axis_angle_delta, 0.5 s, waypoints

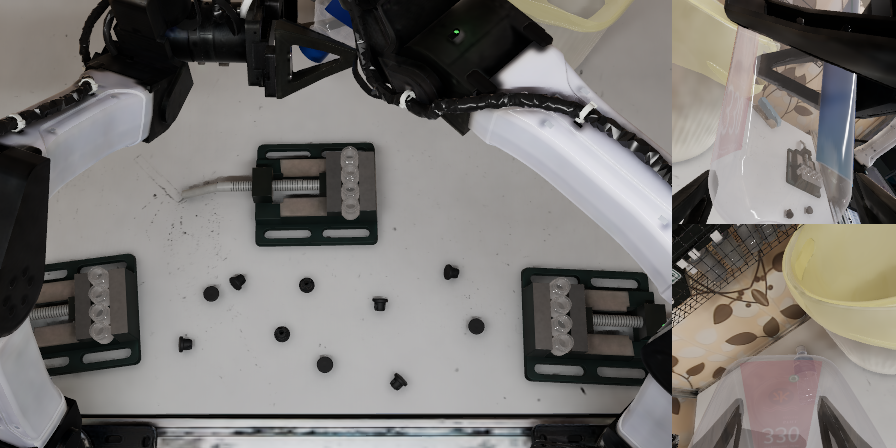R 435 -43 305, 88 -2 -48, -30 -80 -52, 52. L 381 1 244, -1 -100 -2, -84 0 54, 93. Camera -34 3 878, 33 1 -94, 0 -100 -1

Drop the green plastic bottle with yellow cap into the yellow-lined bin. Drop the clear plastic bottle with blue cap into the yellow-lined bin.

right position: -0.4 -1.7 4.4; rotation: 1.00 0.01 -0.04 1.6; gripper: 1.2
left position: 0.3 5.6 0.5; rotation: 0.02 -0.86 0.50 1.6; gripper: 9.4
